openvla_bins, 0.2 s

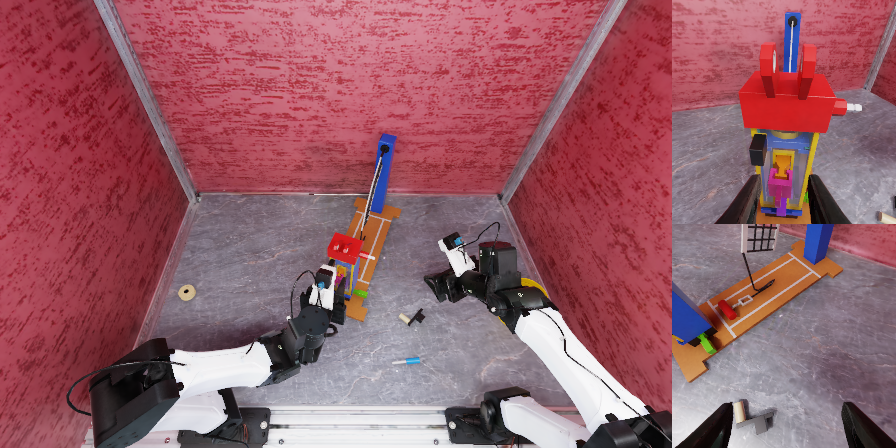R 265 124 829, -37 -8 93, 88 -36 31, 76. L -3 136 786, 32 -64 70, 95 23 -22, 33. Camera 893, 1 -64 -77

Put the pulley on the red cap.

128 128 128 128 128 128 218 128 128 128 128 128 128 97
